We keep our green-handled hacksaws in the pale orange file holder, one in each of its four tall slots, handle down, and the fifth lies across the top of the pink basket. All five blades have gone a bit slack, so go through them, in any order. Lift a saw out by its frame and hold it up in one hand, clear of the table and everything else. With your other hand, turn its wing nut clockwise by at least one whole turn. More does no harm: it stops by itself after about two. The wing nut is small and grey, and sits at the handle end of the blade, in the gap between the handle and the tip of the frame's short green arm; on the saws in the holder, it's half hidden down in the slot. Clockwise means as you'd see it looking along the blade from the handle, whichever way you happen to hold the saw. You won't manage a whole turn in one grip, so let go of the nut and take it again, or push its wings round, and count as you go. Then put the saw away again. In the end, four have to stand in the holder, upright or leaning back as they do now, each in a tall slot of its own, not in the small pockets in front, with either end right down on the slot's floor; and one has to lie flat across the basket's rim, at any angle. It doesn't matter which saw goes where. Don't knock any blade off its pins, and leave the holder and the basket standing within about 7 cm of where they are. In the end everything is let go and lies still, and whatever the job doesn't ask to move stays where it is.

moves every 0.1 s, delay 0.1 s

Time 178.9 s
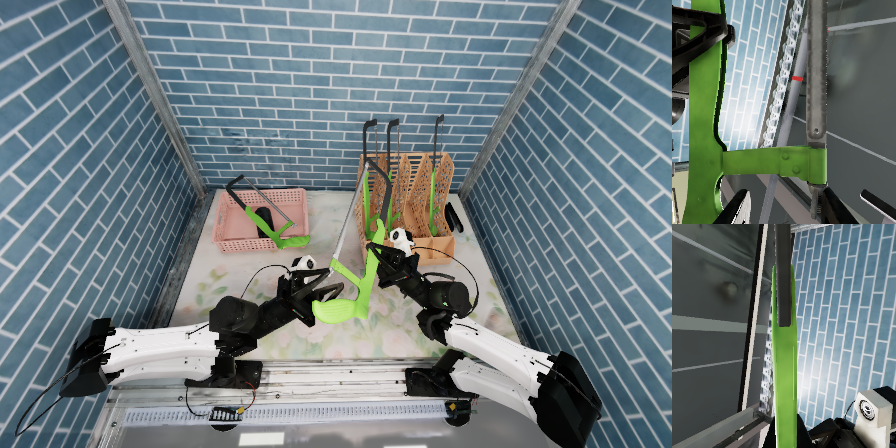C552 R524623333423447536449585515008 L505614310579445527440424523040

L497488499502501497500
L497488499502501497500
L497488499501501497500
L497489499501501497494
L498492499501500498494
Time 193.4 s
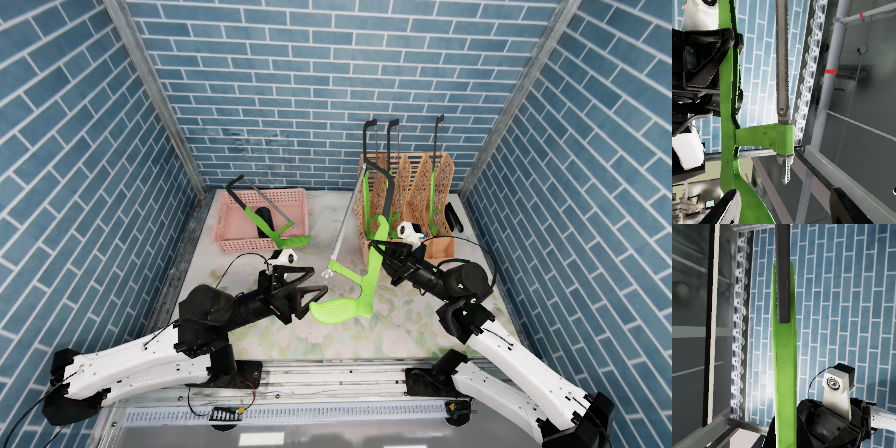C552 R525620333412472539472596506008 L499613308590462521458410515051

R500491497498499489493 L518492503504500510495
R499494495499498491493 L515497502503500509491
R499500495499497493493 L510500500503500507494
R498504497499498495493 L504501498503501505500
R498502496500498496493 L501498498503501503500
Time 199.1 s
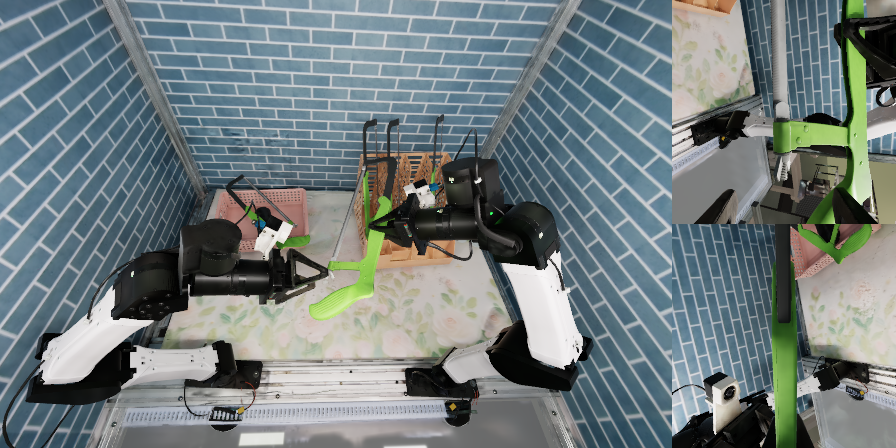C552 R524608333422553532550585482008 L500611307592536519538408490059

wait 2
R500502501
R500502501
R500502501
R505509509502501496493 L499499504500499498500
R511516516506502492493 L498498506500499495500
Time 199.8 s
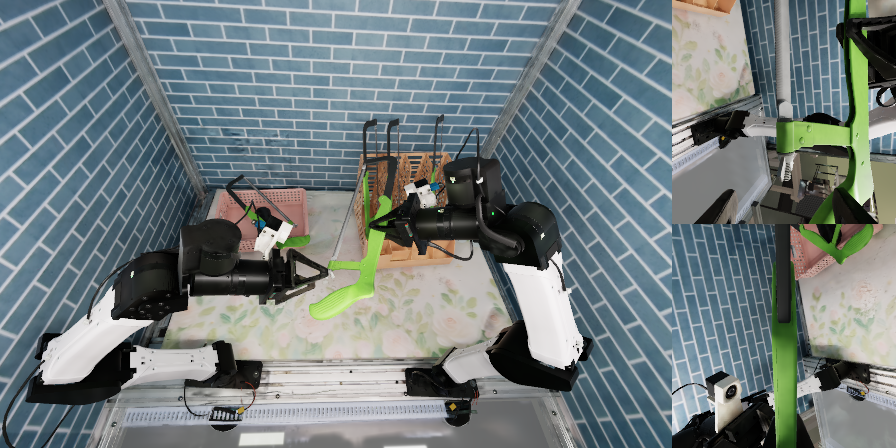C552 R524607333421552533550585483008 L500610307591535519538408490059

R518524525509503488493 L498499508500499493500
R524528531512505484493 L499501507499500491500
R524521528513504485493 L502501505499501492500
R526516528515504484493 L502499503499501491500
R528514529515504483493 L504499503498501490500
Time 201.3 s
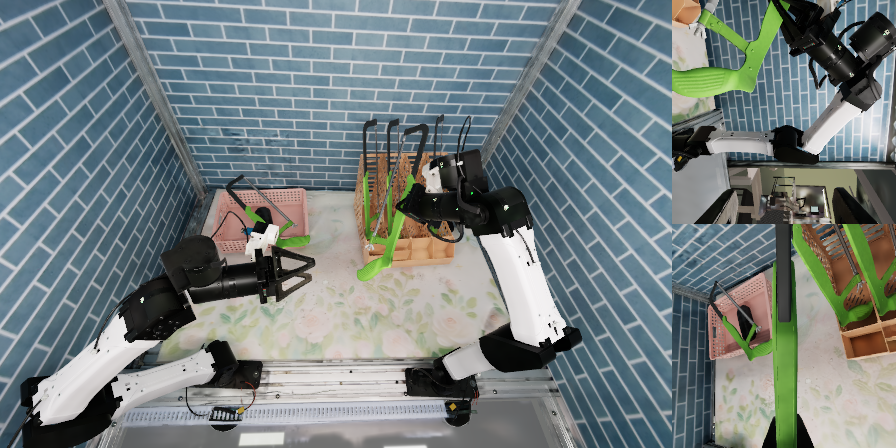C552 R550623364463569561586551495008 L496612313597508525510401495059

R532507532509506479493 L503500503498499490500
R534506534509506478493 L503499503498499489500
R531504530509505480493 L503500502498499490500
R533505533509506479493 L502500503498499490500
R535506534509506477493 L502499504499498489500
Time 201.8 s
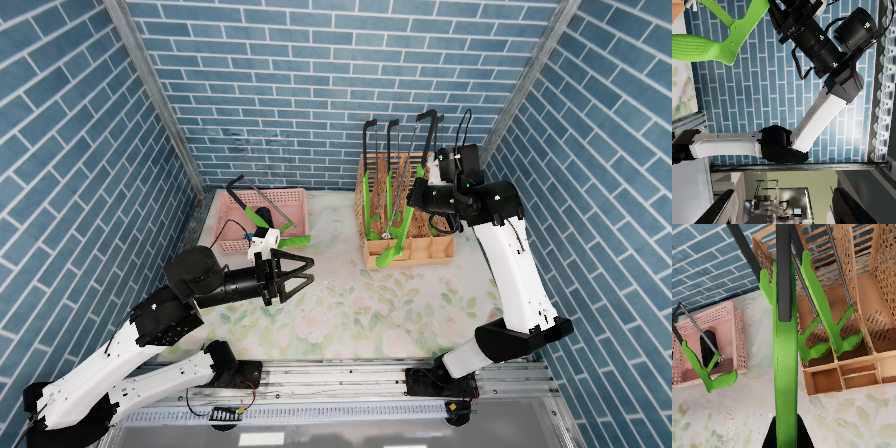C552 R558625374479569569594535494008 L496614314597500525501400497059

R531508530507506480493 L502499504499498490500
R534511533507507478493 L503500504499498490500
R535511534507507477493 L503499504499498489500
R532508530507506479493 L503500503499498490500
R535506532508507478493 L502499504499498489500
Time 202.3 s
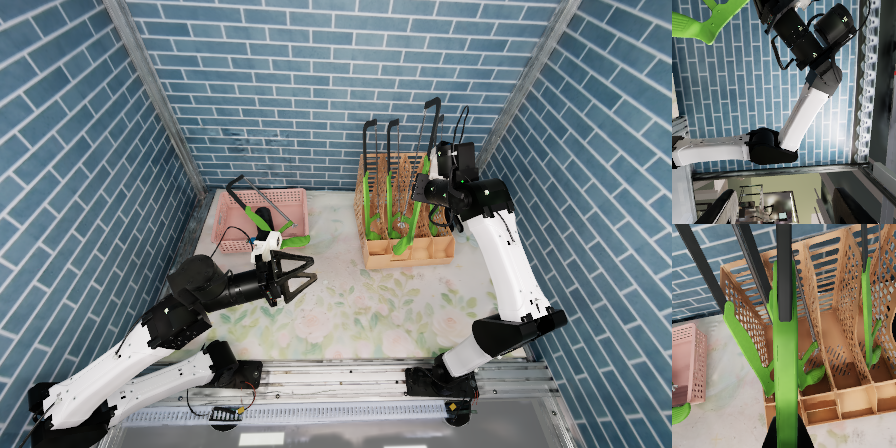C552 R568627386498565576599513492008 L496616315596490527490401499059

R537506534509507477493 L502498504499498488500
R533504529508507479493 L502499504499498490500
R535504532508508478493 L502499503499498489500
R536503534509508477493 L501498503499498488500
R533502530509507480493 L501499503499498490500
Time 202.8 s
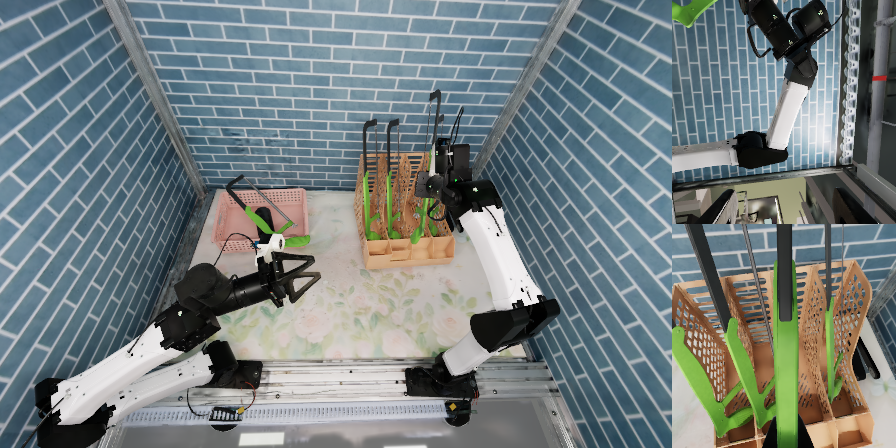C552 R576630395512558580599496489008 L497616316594481529481402499059

R530508532508507482493 L500499504499498490500
R524513535507507485493 L500497503499498489500
R520516538507506486493 L500500503499498490500
R516523538505506489493 L500501503498499490500
R514527534504506492493 L499500503498499489500
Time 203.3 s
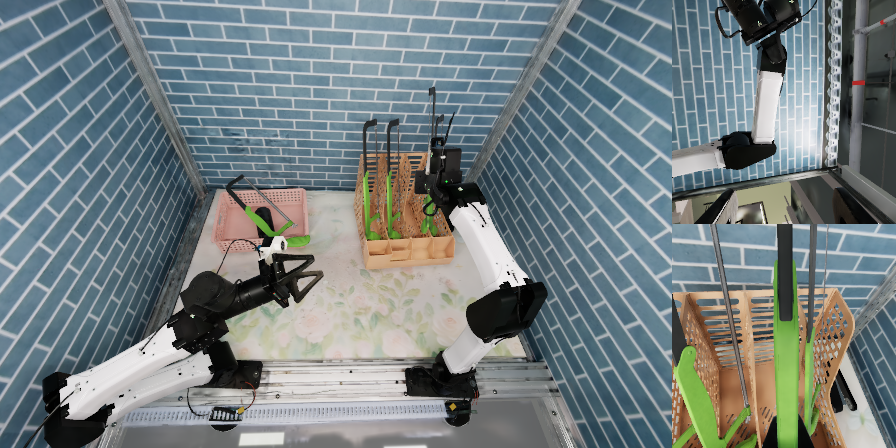C552 R582637410523550584597480486008 L497617318590471531470405499059

R511528532504506494493 L499501503498499489500
R511517522504505495493 L500501502498499492500
R511520518504506495493 L499501502498499492500
R512524515504506495493 L499502502498499492500
R512532516504506495493 L499506502497499492500
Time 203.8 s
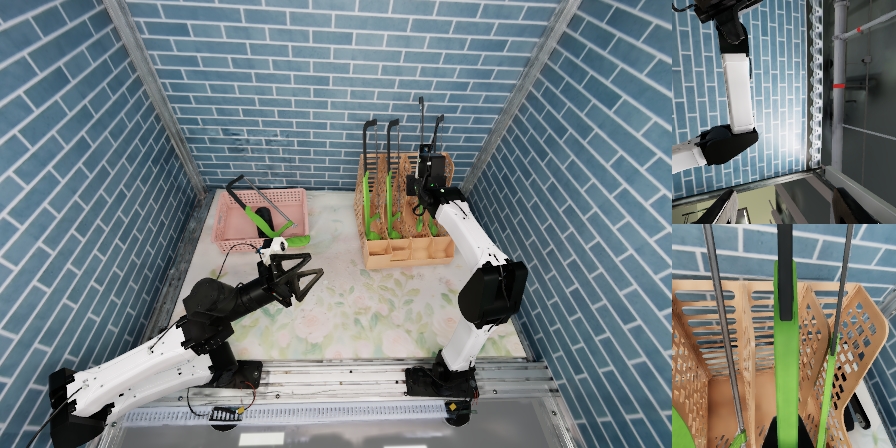C552 R582649418524548584596478485008 L496617319586462533460408499059

R511527513503506496493 L500506502497500494500
R511527510503509494493 L498505501496500493500
R511522508504511493493 L497505501496500492500
R511519507505512492493 L496507501496500492500
R510515506504511492493 L497506501496500493500
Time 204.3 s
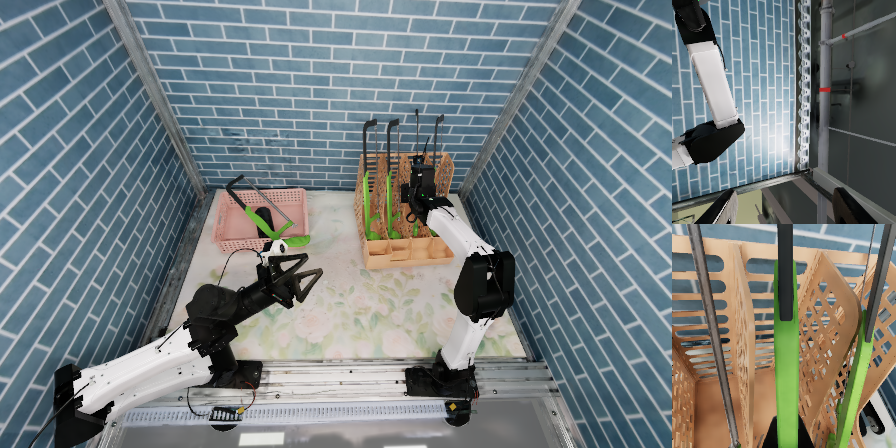C552 R583662423530547583595475480008 L495619319583456534453412501059

R507514503503512492493 L494505499495500492500
R506511501503513491493 L493505498495500492500
R507514499502513491493 L492507498495501492500
R508516498501512492493 L492506499495500493500
R509517497500512492493 L493505498495500494500
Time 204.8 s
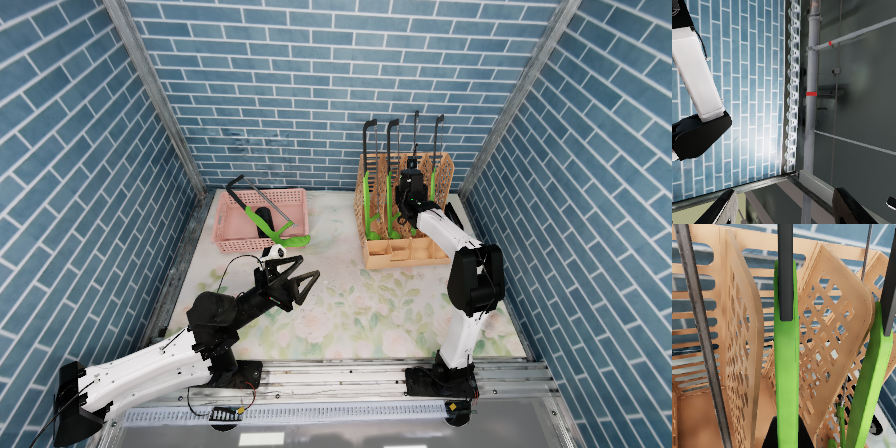C552 R582664425539542582591470472008 L493620319580451536447415504059

R510519496499512493493 L494505498495501494500
R510520495498512492493 L494506498495501495500
R510522495497512492493 L495508499495501496500
R510521494496510493493 L497507498496501497500
R510519493495508494493 L499507499497501498500
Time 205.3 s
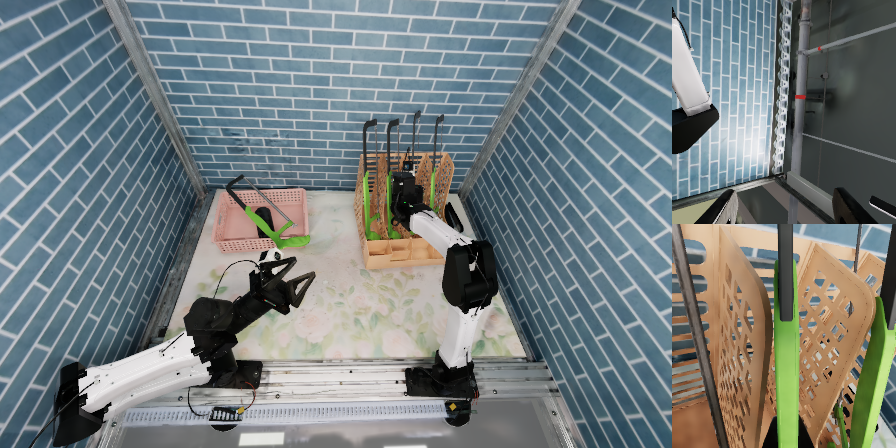C552 R582666426547536580587468463008 L490620318576448538441419507059

R509517493494506495493 L501507500
R508516493494505496493 L501507500
R508516493494505496493 L501508500
R508516493495505496521 L501508500
R507515493495504496521 L501506500
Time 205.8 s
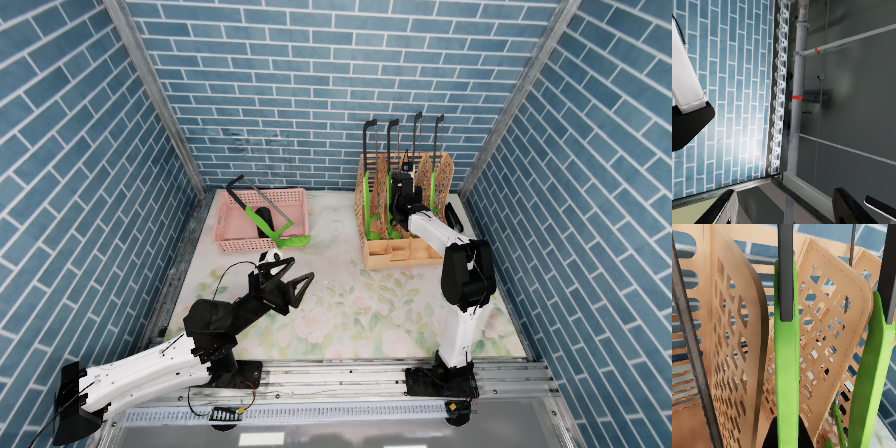C552 R583667425551535579585466460011 L490621318576447538440420508059

R505513494495503497516 L501503499
R503516494494501498500
R501516495494500498500
R500515496494499499500
R499511498495499499500
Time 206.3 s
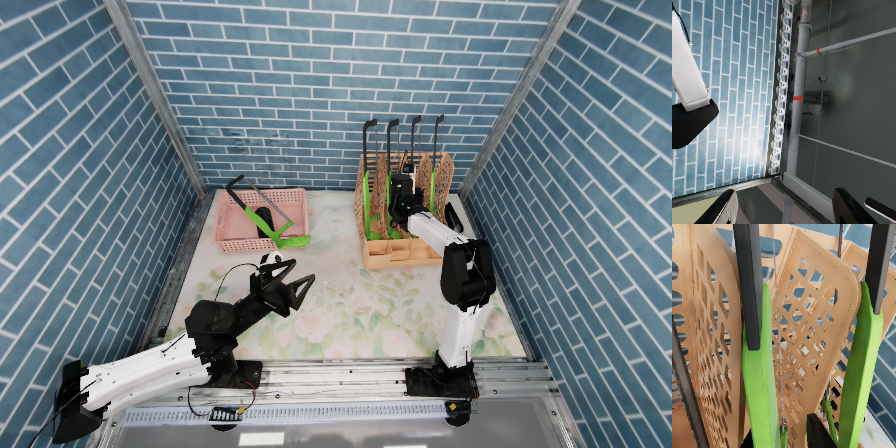C552 R584669424554535576583463458027 L490622318576448538440420509059

R499506499497499500500
R499504500
hold
hold
R499499501
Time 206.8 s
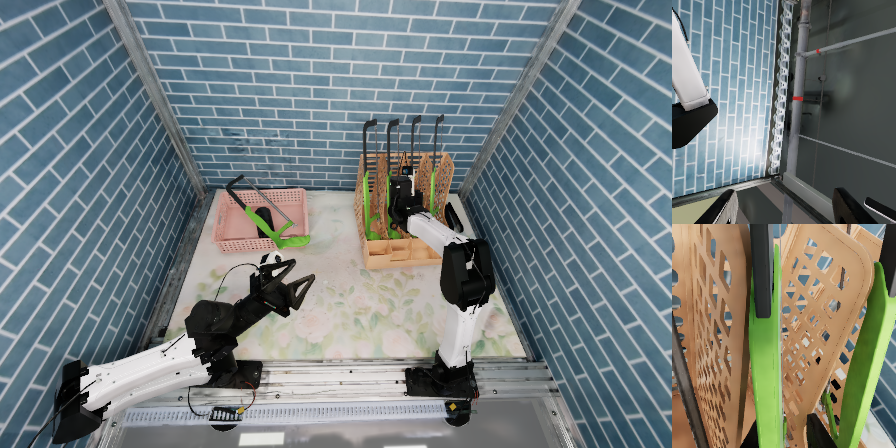C552 R585670423554537575583462459027 L490622318576447538440420509059

R499499501
hold
hold
hold
hold
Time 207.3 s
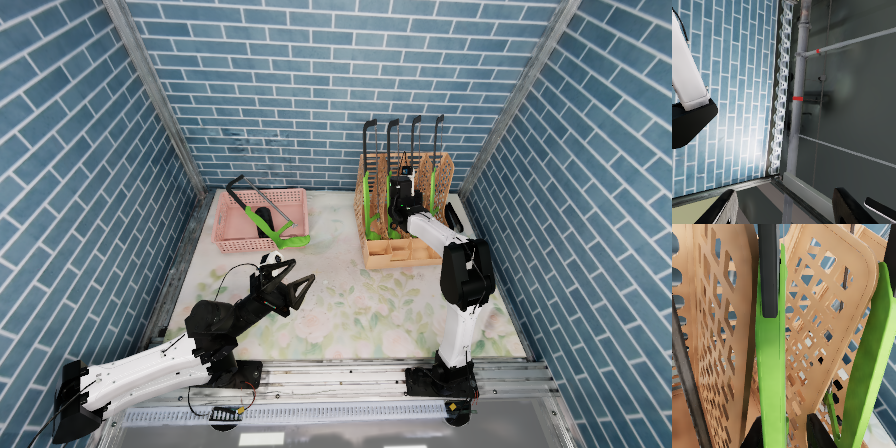C552 R584670424553538576583462460027 L490622318576448538440420509059

R495495492500500500506
R489492484500500500506
R481486474
R476476465503501500500
R480466466505502500500
R479463468508504500500
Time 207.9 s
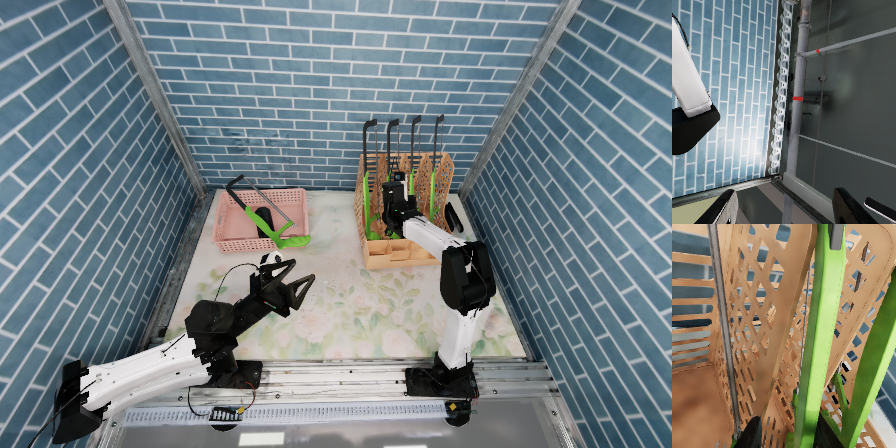C552 R577672417551540576584460464033 L490622318576448538440420509059

R477467471509505499500
R475474471508506498500
R475485479507506497500
R480490487507507497500
R485493493508507498500
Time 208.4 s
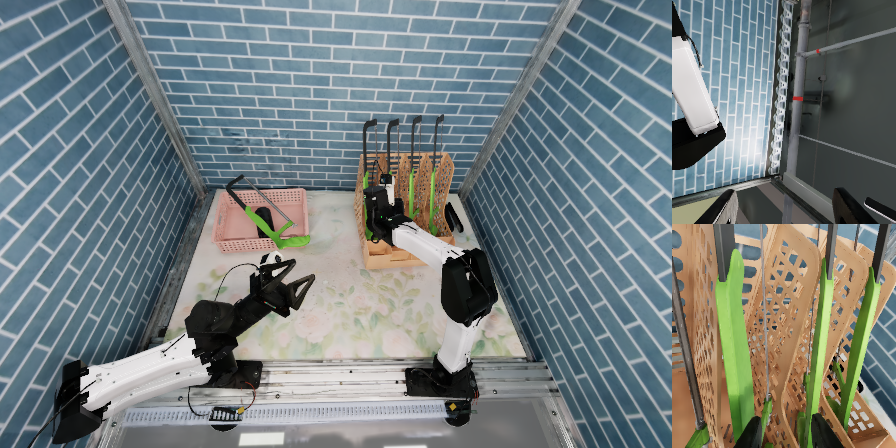C552 R563665409552534578583461461033 L490622318576448538440420509059

R487497497507507498500
R489497500507506499500
R490493502507505500500
R492489503508504501500
R493488503508504501500
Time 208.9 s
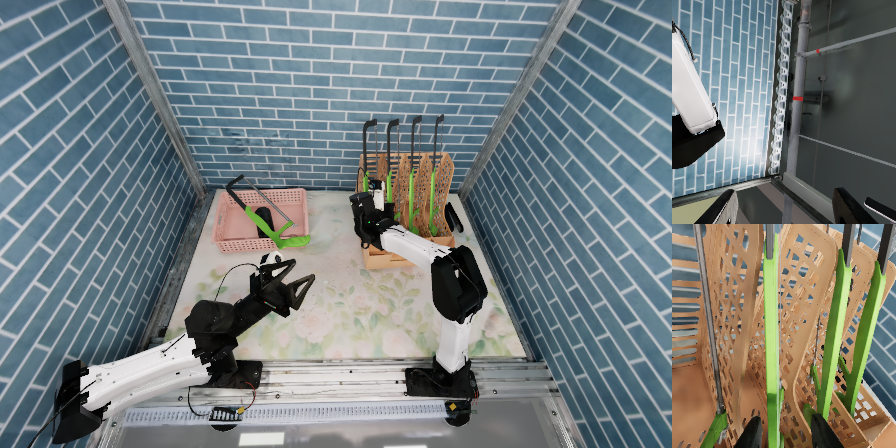C552 R558669408555531577581458459033 L490622318576448538440420509059

R493490503507504501500
R492491503507504501500
R491492503507503501500
R493491502506503501500
R496490502506503501500
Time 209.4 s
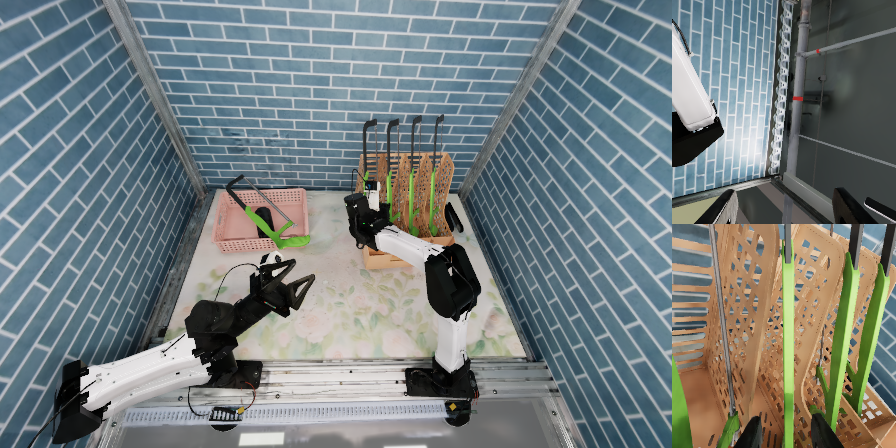C552 R555670408556528577580459457033 L490622318576448538440420509059

R499488502506503501500
R500488501505503501500
R500489501505503501500
R500489501504503501500
R499491501504502501500
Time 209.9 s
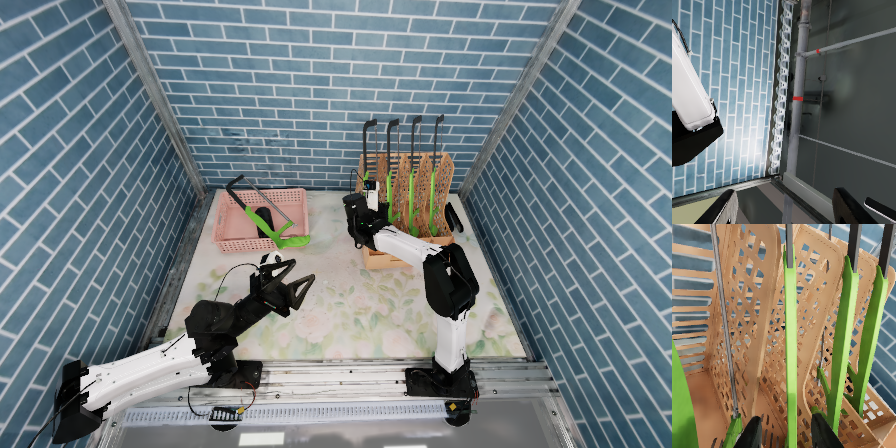C552 R554668409558526577580460454033 L490622318576448538440420509059

R499494500503501501500
hold
hold
hold
hold
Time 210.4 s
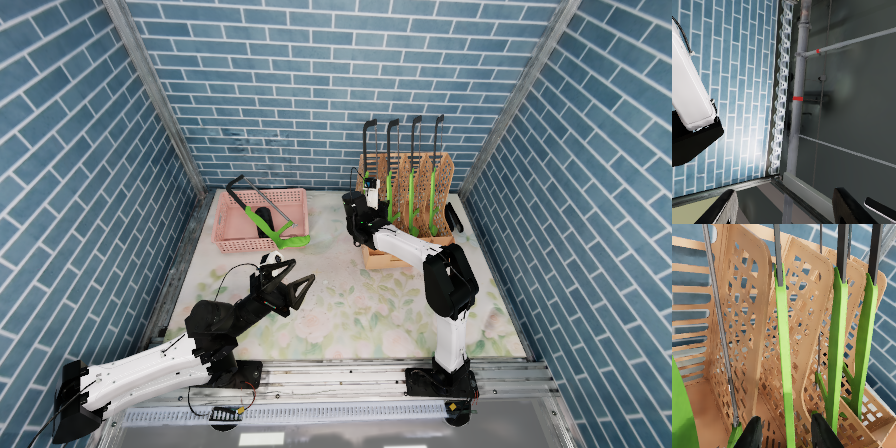C552 R554667409558525577579462452033 L490622318576448538440420509059

hold
hold
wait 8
R507502510499499500500
R512504518498498500500
R515506524497497500500
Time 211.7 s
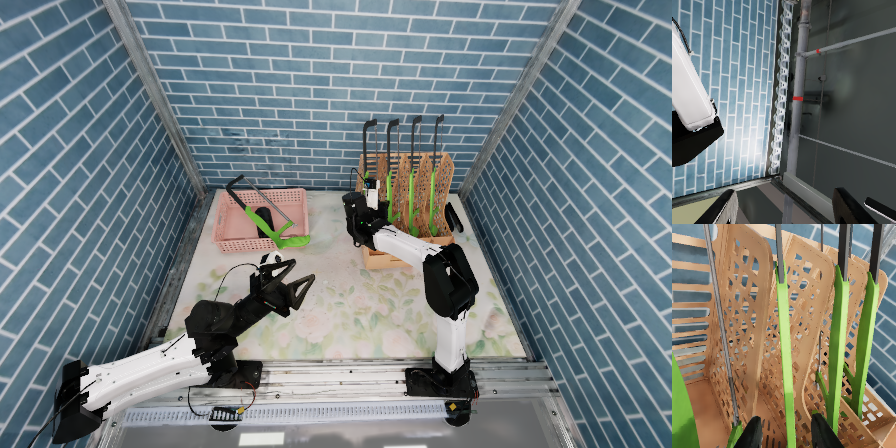C552 R554667410557525578580462453033 L490622318576448538440420509059

R513506521497498500500
R509505520497497500500
R505501519498496501500
R505499519499496501500
R505500518499497501500
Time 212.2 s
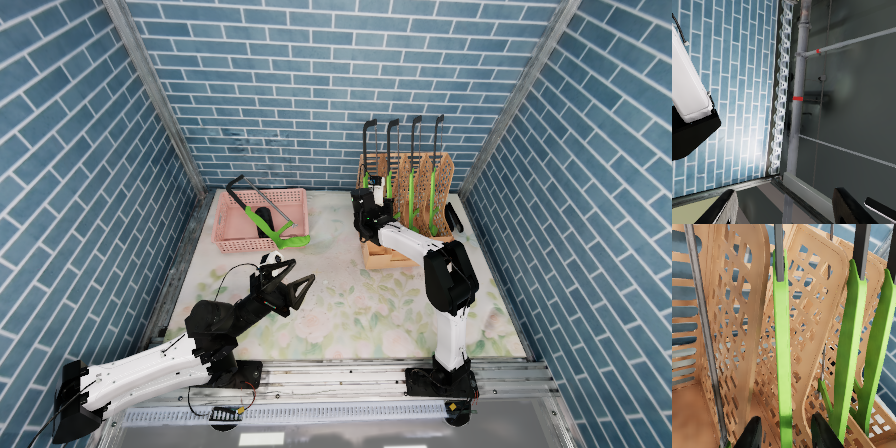C552 R559670415556528578580460456033 L490622318576448538440420509059

R506501517
R505501516
R504500515499497500500
R505500514
R505498513
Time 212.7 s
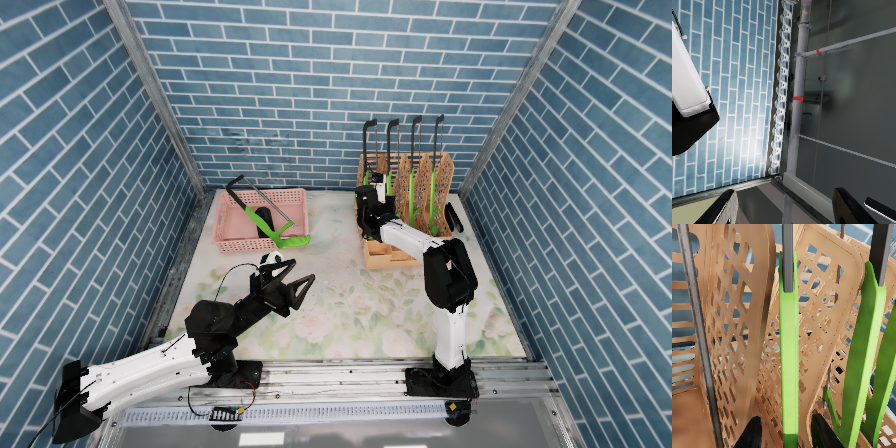C552 R561671418555529578581460458033 L490622318576448538440420509059

R503498511500498500493
R500498509500499500493
R500497508501499500495
R500498508
R501498507
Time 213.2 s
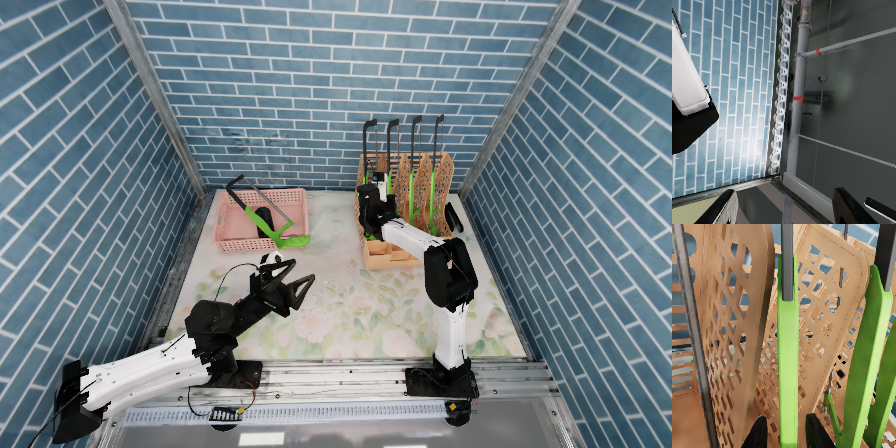C552 R562671420554530579582460459026 L490622318576448538440420509059

R501499506
R501499504500500500494
R501498502500500500494
hold
hold
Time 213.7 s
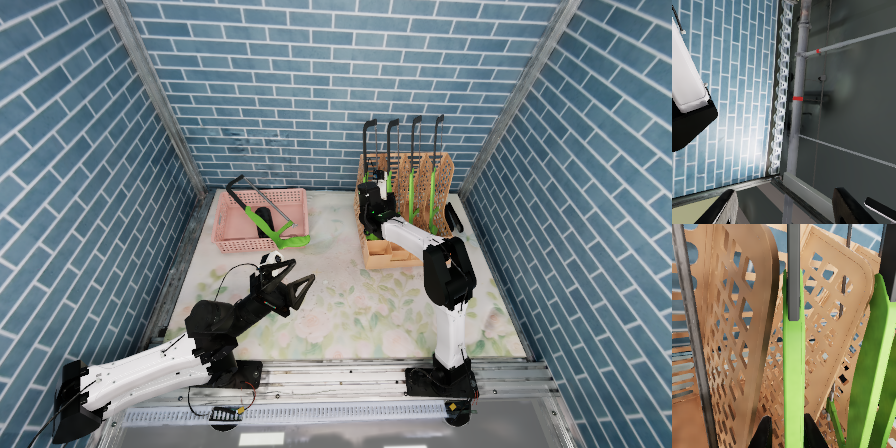C552 R562670422554529579582460459020 L490622318576448538440420509059

hold
hold
R500501499500500500480
R500501499500500500480
R498502500499499501493
R498502500499499501493
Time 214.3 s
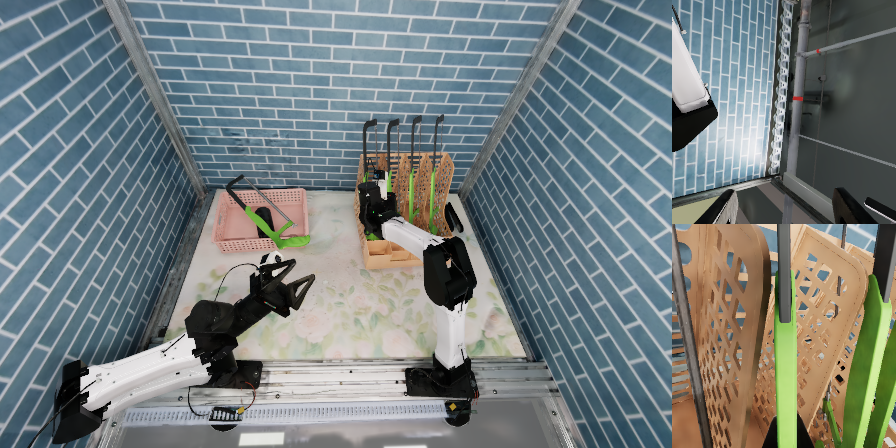C552 R563670421555529578581460458008 L490622318576448538440420509059

R498502500499499501493
R498502500
R498502500
R498501500
R498502500
R498502500
hold
R499502500
hold
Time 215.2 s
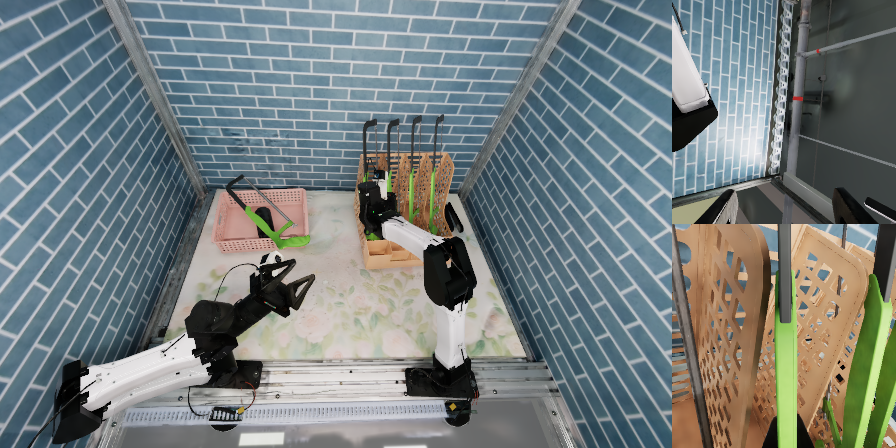C552 R563670421555529578581460458008 L490622318576448538440420509059

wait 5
R500495498502496503493 L501502501501499499500
R502489496503492505493 L503504501503498498500
R503482493505488507493 L506506500504497498500
R503475491507486509493 L508504499506497497500
R504464489509486509493 L506497497506497496500
R506452487511487510493 L504492497506498495500
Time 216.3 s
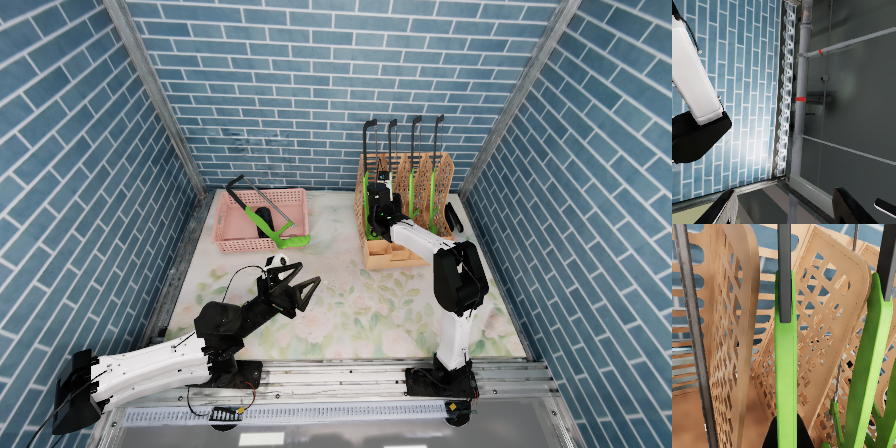C552 R563669419539535585590466472008 L494626319576448539441419506059

R506440485513491509493 L502488495505498495500
R508428483514495507493 L501487495504499496500
R510431485514500503493 L500489496503499496500
R512426483514501502493 L500488498502499497500
R512435489515503501493 L500489498502499497500
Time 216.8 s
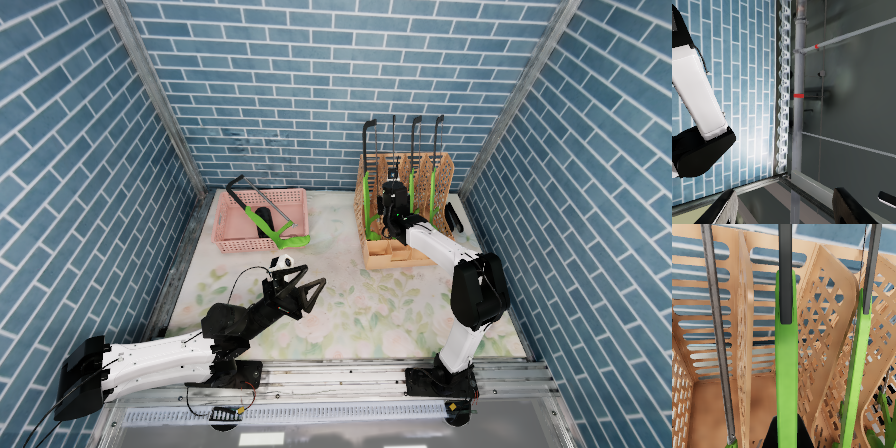C552 R563662415524538589596476485008 L496625317575445538440420503059

R513429485515505501493 L501487497501500498500
R514419480516506500493 L502485497
R515423482516507500493 L501485498
R516430485516507499493 L501489499
R515428483515507499493 L503491499501501499500
